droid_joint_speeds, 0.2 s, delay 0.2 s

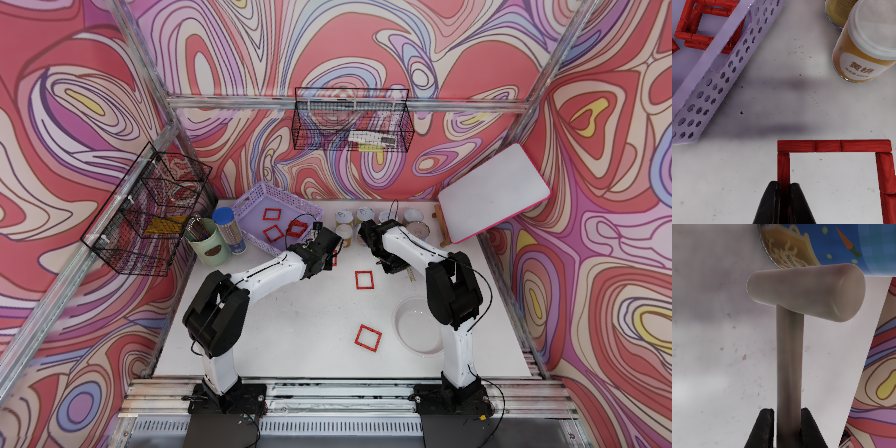R joints 28 120 94 -72 37 17, 374 -224 93, 18 -60 -78, 15 -77 62, 12. L joints -39 106 76 -30 -23 -30, 394 76 107, 60 2 -80, -2 -100 -4, 7. Camera -101 17 896, 63 0 -78, 0 -100 1

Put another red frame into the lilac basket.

[0.00, 0.00, 0.00, 0.00, 0.00, 0.00, 1.00, 0.29, 0.09, 0.20, -0.01, 0.07, 0.15, 1.00]
